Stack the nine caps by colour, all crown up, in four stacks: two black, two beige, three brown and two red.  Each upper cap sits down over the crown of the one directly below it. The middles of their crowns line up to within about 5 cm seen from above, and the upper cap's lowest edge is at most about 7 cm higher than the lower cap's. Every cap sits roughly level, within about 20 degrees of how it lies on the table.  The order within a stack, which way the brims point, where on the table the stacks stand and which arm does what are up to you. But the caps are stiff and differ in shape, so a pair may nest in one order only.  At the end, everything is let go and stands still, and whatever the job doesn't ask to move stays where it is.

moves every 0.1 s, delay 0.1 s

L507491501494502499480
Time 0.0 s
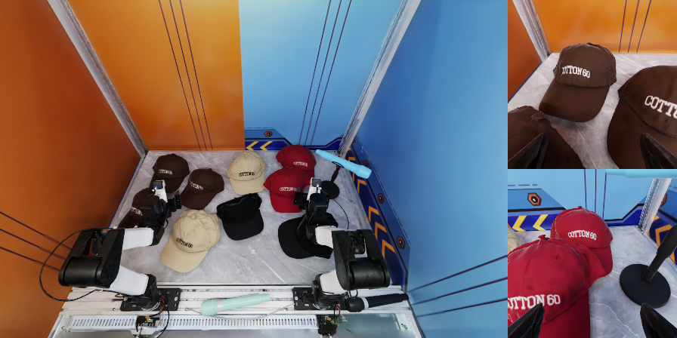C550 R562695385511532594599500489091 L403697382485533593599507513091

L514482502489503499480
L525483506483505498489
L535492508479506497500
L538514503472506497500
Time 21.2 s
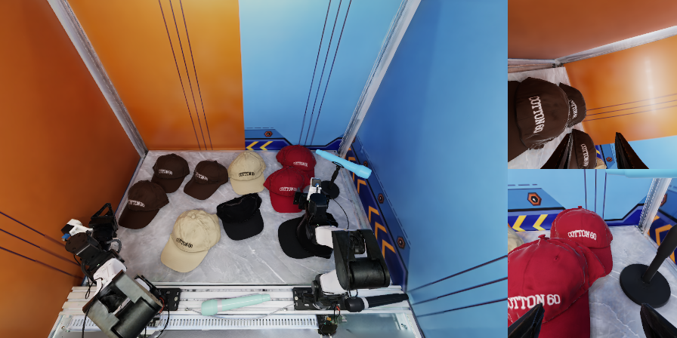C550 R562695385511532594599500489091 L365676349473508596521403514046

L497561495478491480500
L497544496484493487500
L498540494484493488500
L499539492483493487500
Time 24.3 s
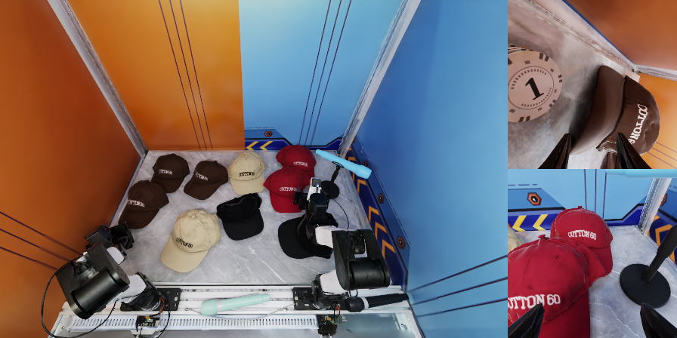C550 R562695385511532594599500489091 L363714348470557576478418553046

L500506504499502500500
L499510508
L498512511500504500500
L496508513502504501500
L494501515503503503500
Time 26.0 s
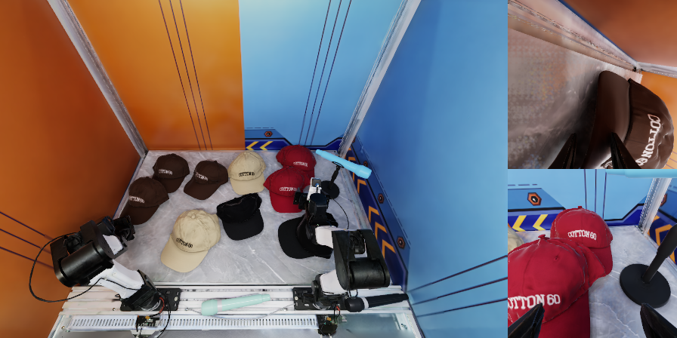C550 R562695385511532594599500489091 L359718359473556579481417552032

L506514489497500497488
L509514487495500496483
L512519483492500494487
L513517482491500492482
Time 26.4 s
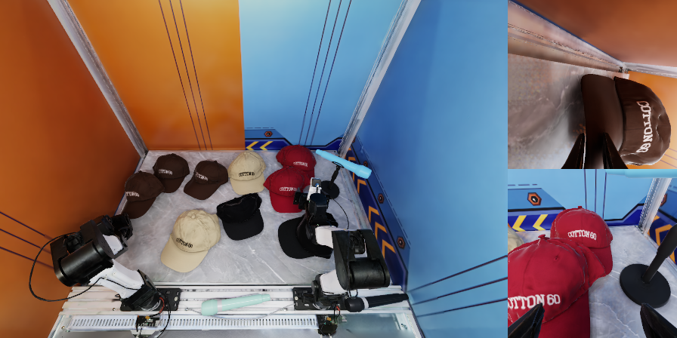C550 R562695385511532594599500489091 L357712362470547583487412545017

L514518481489500491484
L514515481488500490485
L513513483488500490486
L512505485492500493486
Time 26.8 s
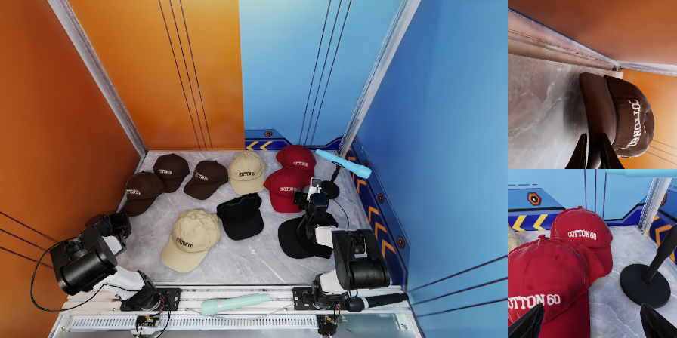C550 R562695385511532594599500489091 L358708361470546583488411545014

L513499486496501497490
L513487488501501501490
L513479490505502504489
L512473492508502507491
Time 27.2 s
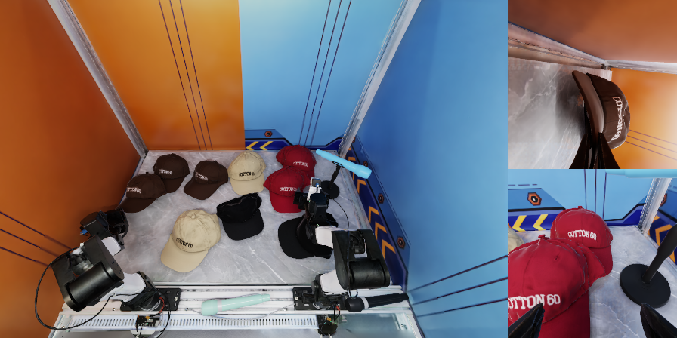C550 R562695385511532594599500489091 L359698361469540586493409540009

L510467495511503509493
L508458498514504511494
L507444503519505515494
L506452503517504513494
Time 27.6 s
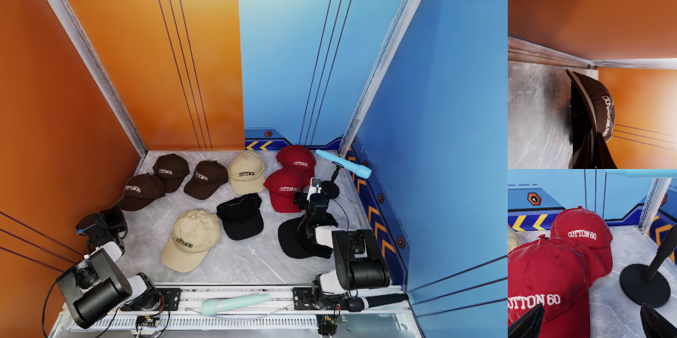C550 R562695385511532594599500489091 L360687360467527590502405530007

L505467502512503509494
L505482500507503505494
L506489500505503503494
L506489500504503503494
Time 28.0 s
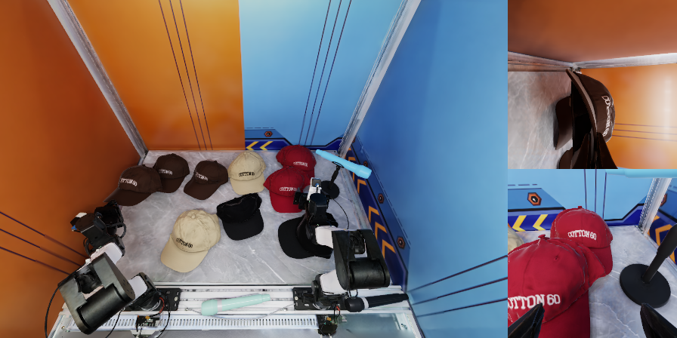C550 R562695385511532594599500489091 L360682361466520592507403523007

L505490499504502503494
L505490499504502503494
L505490499504502503494
L505490499504502503494
L505490499504502503494
L504491500504502503494
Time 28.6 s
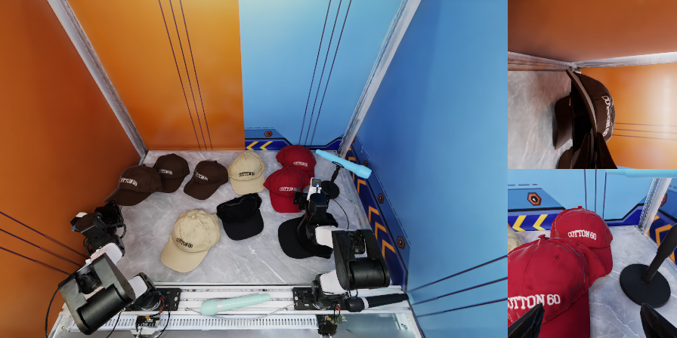C550 R562695385511532594599500489091 L361681361466518592508403522007

L503494500503502502494
L502497500
hold
hold
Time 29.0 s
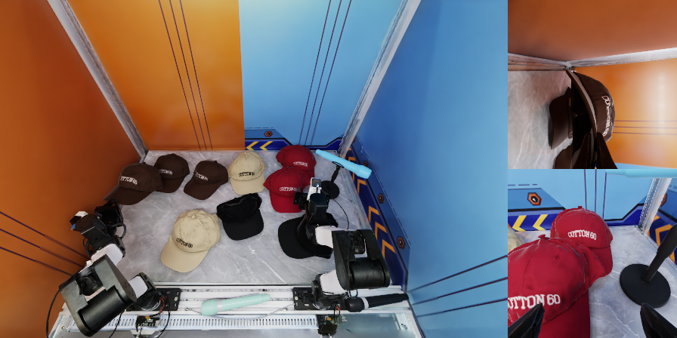C550 R562695385511532594599500489091 L362679361468515593510402520007

hold
hold
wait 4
L508486504500502499494
L515472508500504499494
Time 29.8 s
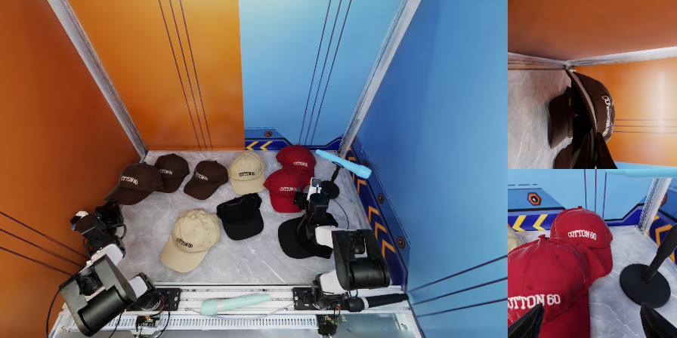C550 R562695385511532594599500489091 L362679361468515594510402519007

L526469514500506498494
L530472519500506498494
L532486521498505495494
L519499514496502495494
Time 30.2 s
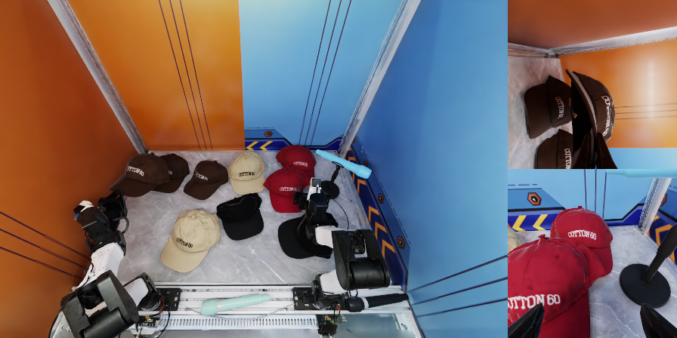C550 R562695385511532594599500489091 L372668366478510597514402514007

L517498514497500496494
L520493517499500497494
L528489523501501497494
L519489518
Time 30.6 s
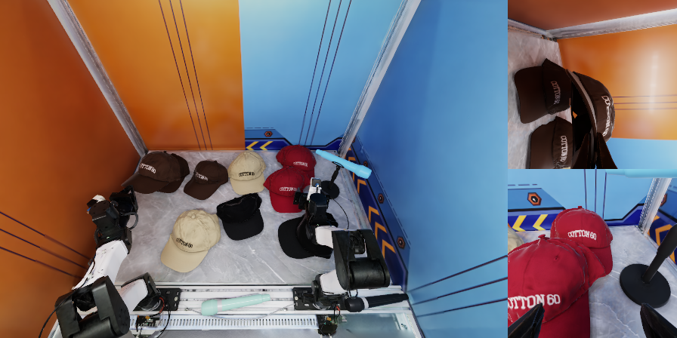C550 R562695385511532594599500489091 L384668371486513598511402514007

L515492519500499497494
L517490521501499498494
L525488527502500498494
L519488521
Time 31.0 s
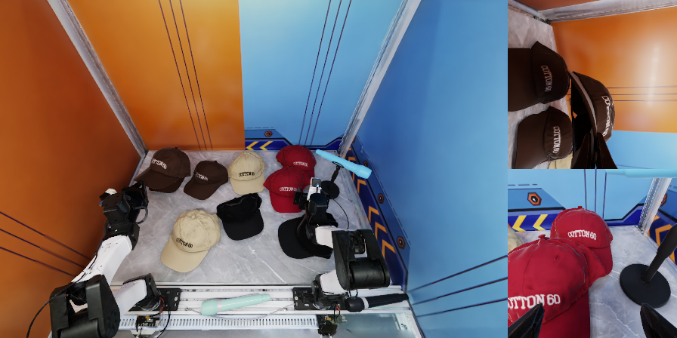C550 R562695385511532594599500489091 L393668377491514599509401515007

L517488522503499499494
L518487524504499499494
L525487530504500499494
L520487523504500499494
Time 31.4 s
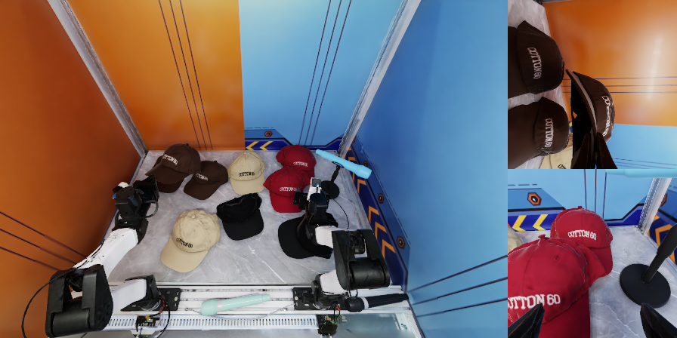C550 R562695385511532594599500489091 L402668384496514599508401514007

L518487523504500499494
L519488526503500499494
L525490532503501500494
L521492525
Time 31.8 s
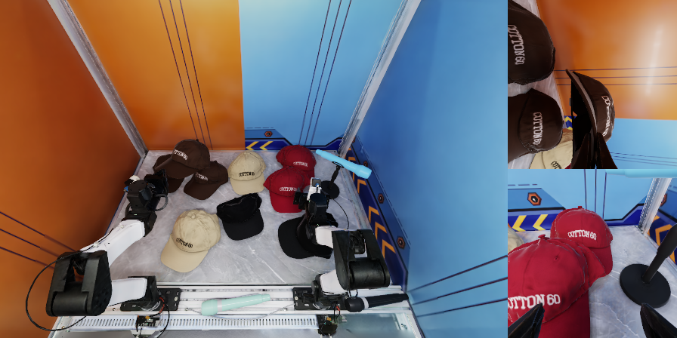C550 R562695385511532594599500489091 L411667391500513599508401513007

L519497524501501501494
L519501527500501502494
L523504531500502502494
L519503525
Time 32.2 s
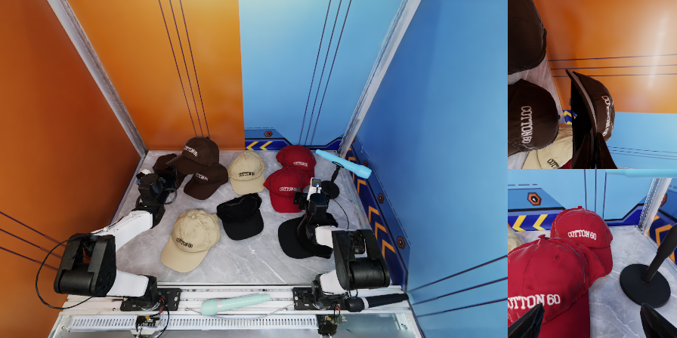C550 R562695385511532594599500489091 L417668397504514599509401513007

L510508518500501503494
L504509514501500503494
L503511513500500503494
L503511512500500504494
